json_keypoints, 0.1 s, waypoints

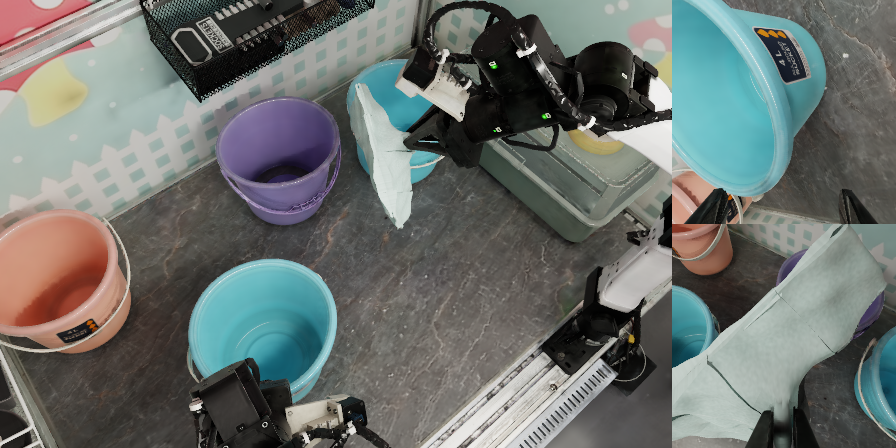R 323 -101 382, 63 42 -65, 55 -83 0, 9. L 188 252 230, 45 -24 -86, -77 40 -51, 56. Camera 7 286 962, 41 -32 -86, -62 -79 0
{"right": {"points": [247.4, -151.6, 460.3, 315.1, -89.4, 381.9, 331.0, -113.4, 381.9]}, "left": {"points": [134.2, 280.1, 333.9, 158.6, 266.7, 211.2, 217.0, 236.5, 249.7]}}

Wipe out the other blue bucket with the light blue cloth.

{"right": {"points": [246.7, -152.2, 459.6, 317.3, -92.8, 382.1, 328.3, -109.5, 382.0]}, "left": {"points": [145.5, 271.2, 308.6, 172.4, 256.9, 187.1, 226.7, 227.8, 223.7]}}
